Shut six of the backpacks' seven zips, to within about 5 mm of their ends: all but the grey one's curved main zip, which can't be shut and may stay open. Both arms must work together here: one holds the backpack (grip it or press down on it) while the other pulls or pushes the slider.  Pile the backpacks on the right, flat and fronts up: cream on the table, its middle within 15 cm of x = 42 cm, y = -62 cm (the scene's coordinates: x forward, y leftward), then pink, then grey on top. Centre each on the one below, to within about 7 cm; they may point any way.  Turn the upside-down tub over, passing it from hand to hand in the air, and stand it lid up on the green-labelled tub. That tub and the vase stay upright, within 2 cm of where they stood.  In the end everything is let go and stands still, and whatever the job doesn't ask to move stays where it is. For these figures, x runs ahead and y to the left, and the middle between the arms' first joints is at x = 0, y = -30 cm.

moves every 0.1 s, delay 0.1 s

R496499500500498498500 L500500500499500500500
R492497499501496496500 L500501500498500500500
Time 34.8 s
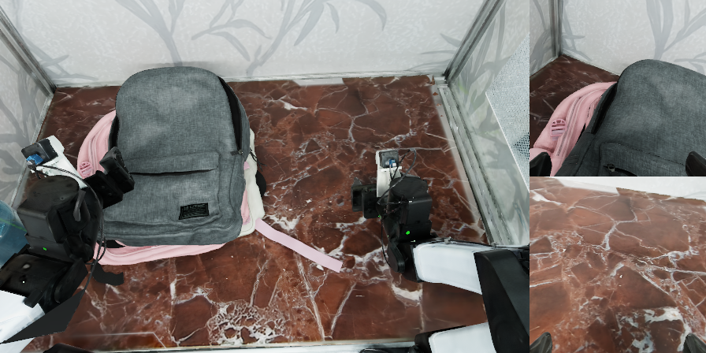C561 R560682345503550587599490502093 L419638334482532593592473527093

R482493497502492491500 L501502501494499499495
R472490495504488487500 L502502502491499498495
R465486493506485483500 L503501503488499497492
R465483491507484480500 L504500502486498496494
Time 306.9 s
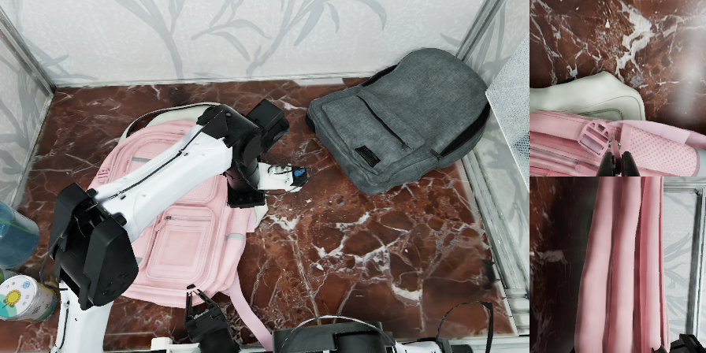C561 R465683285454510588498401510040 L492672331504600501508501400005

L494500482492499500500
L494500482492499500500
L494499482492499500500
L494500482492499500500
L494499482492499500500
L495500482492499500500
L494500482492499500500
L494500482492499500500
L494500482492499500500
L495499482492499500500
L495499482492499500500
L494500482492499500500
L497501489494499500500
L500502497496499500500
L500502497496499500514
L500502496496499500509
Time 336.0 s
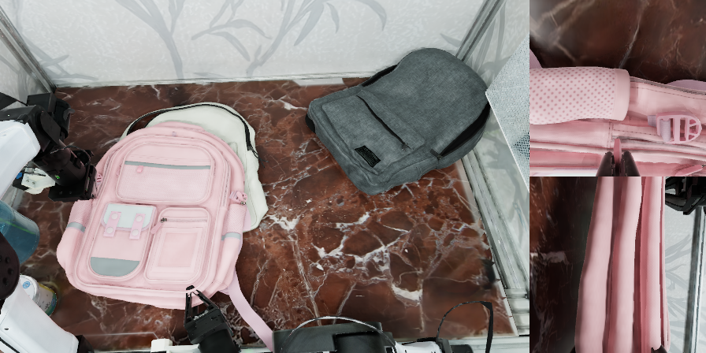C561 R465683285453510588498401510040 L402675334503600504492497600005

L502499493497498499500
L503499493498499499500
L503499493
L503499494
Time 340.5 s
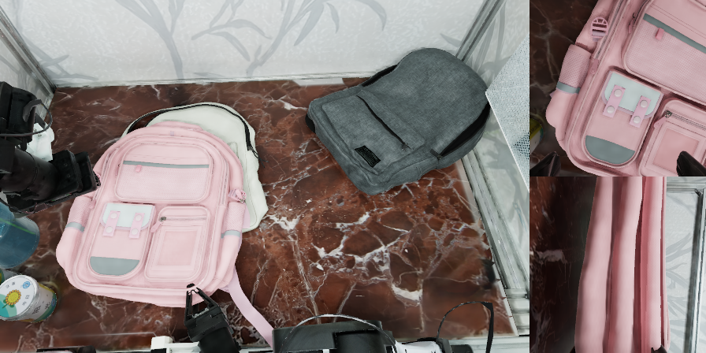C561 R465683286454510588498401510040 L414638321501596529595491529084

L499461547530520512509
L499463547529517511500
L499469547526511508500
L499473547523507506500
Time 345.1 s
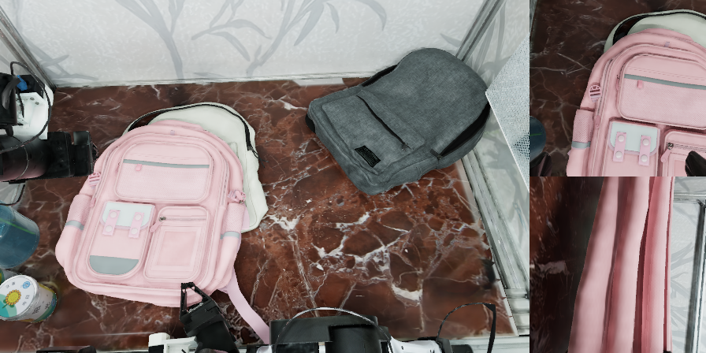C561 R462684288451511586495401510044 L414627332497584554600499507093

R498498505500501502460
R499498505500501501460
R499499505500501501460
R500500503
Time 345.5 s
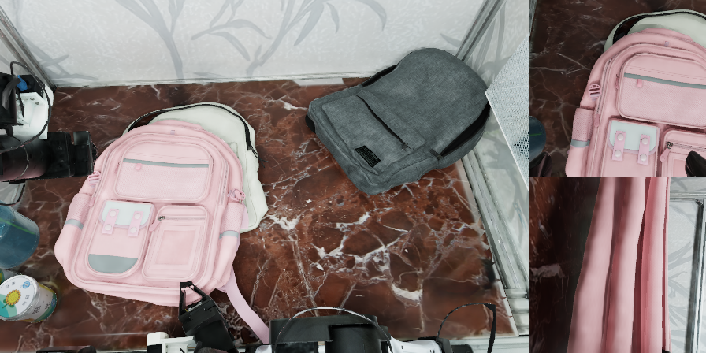C561 R461683289451511586496401510043 L414627332497584554600499507093

R500500502
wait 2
R500495501501500501490
R500490501502500502490
R500475501506500504490
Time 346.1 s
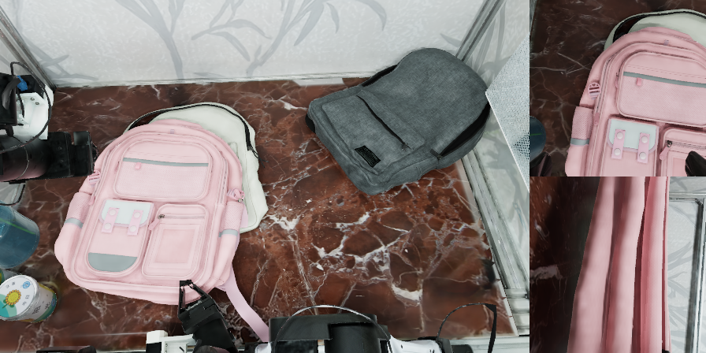C561 R461683289451510586496401510043 L414627332497584554600499507093

R500461500509500506490
R506447503512502508490
R512435506514503512490
R523433512512507514490
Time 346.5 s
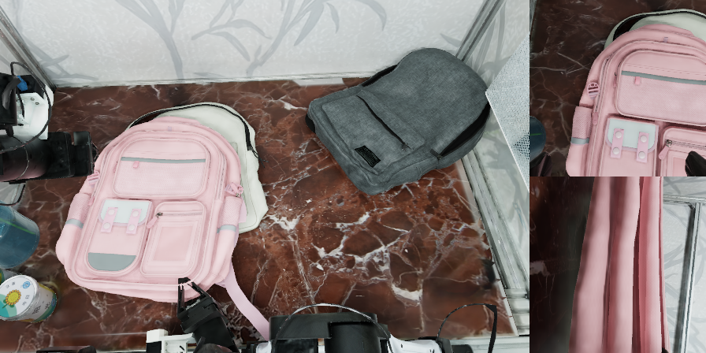C561 R462680290450505587492400501041 L414627332497584554600499507093

R533433518509510515490
R537433520507512518490
R542435523505514519490
R544439523505516520490
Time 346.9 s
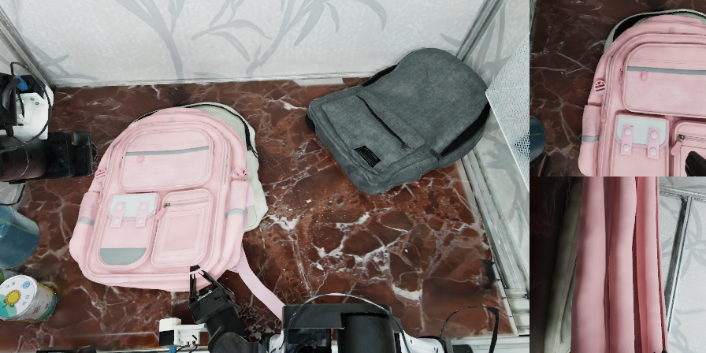C561 R470674296455502589487401495040 L414627332497584554600499507093

R546441523504516521490
R547442523504516521490
R547443523504516521490
R545444521505515521490
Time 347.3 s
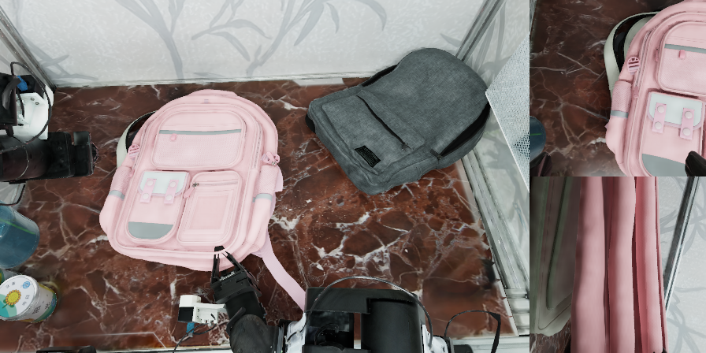C561 R483670304467501594485401495040 L414627332497584554600499507093

R544445520505515522490
R544446519506514522490
R543446518506513522490
R543448519507513522490
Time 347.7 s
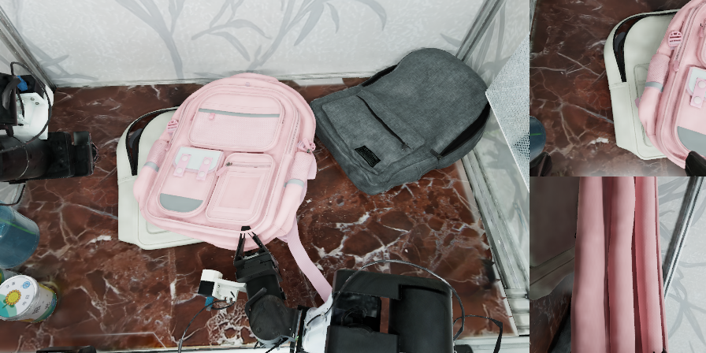C561 R495665311480500598484401496040 L414627332497584554600499507093

R543450519507513521490
R540454517507512520490
R541458516507511520490
R541462516508511519490
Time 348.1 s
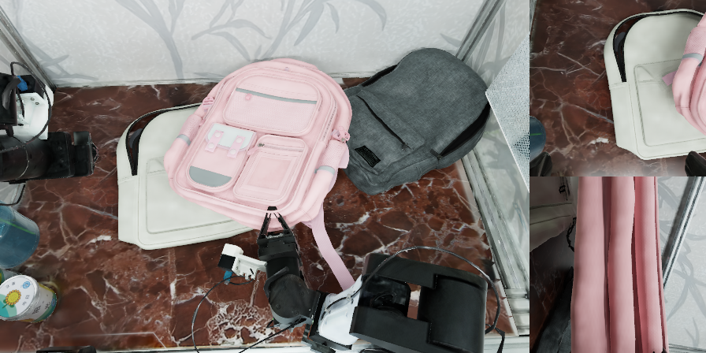C561 R507662319493498600487401497040 L414627332497584554600499507093

R535465513508509518490
R534467514508509518490
R535466515509509519490
R529464512510507519490
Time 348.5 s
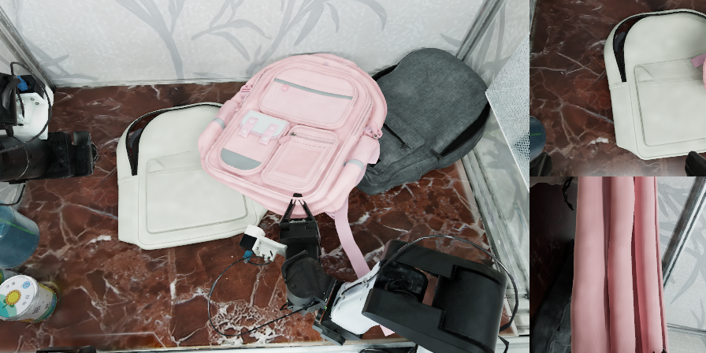C561 R518662325505500600485401500040 L414627332497584554600499507093

R531466513511508519490
R533467514511508518490
R529466512512507518490
R531466513513508518490
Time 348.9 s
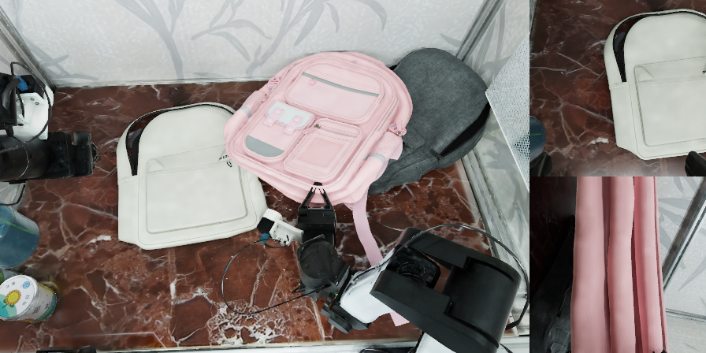C561 R529664331515501599484401503040 L414627332497584554600499507093

R530465513513508518490
R527465513514507518490
R524465511514506517490
R521465509514505515490
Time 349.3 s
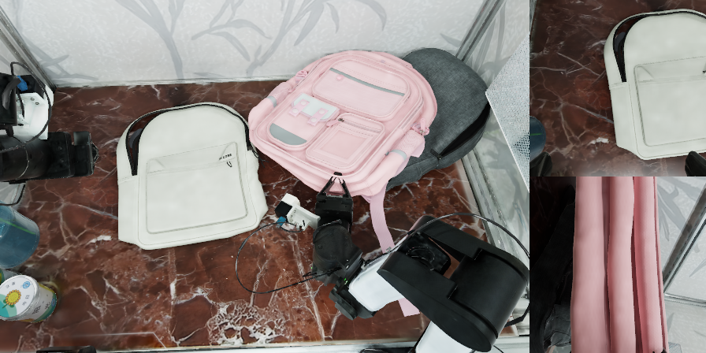C561 R538664336523502597488401505040 L414627332497584554600499507093

R519466508514505514490
R517466506514505513490
R515466505514505512490
R516467505514506512490
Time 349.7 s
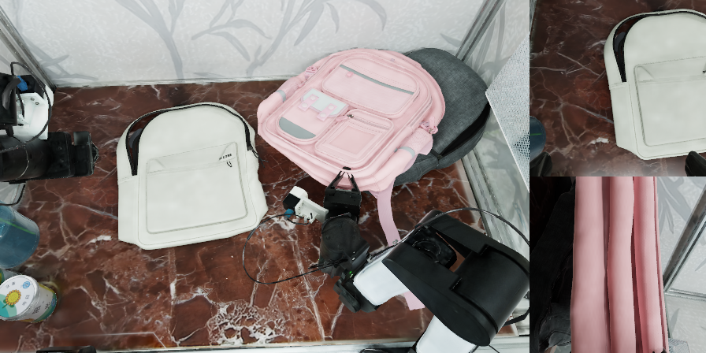C561 R541664338525502597489401505040 L414627332497584554600499507093

R518467505514507512490
R519467506514507512490
R521467507514508512490
R523468508514509512490
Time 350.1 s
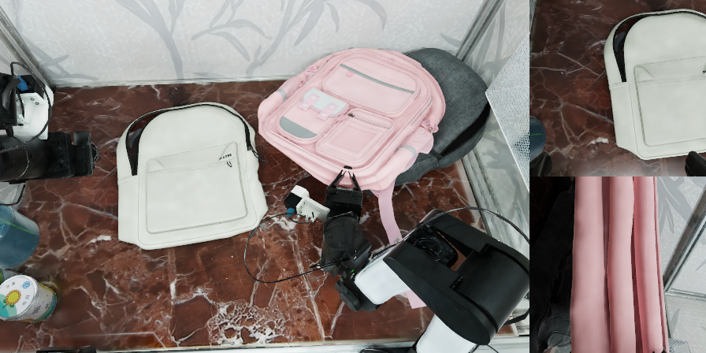C561 R541664339524502597490401504040 L414627332497584554600499507093

R522468508514509512490
R521467508514509512490
R520467508514509512490
R520467508514509511490
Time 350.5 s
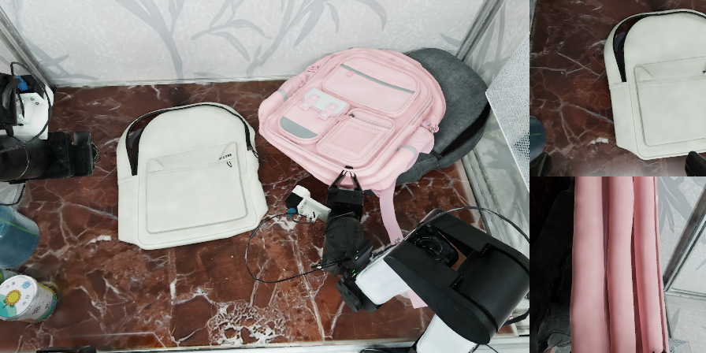C561 R542664339525502597490401504040 L414627332497584554600499507093

R520468508514509511490
R520468508514509511490
R520467508514508511490
R520467508514508511490
R519468508513508511490
R519467508513509511490
R519468508513509511490
R519468508513509511490
R519468508513508511490
R500500500500500500490
hold
R497498498
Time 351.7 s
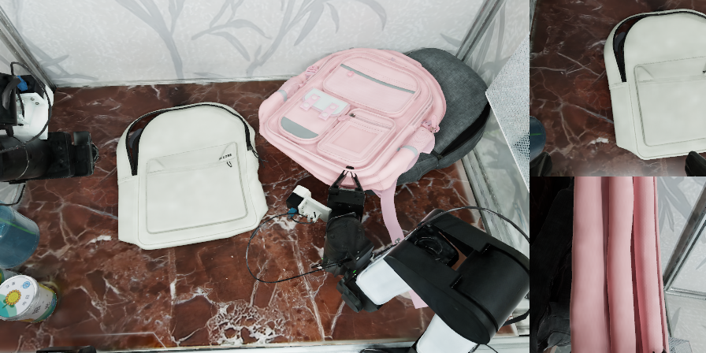C561 R542664338525501597490401504039 L414627332497584554600499507093

R498498498
R499498499
R499497499
R499497499
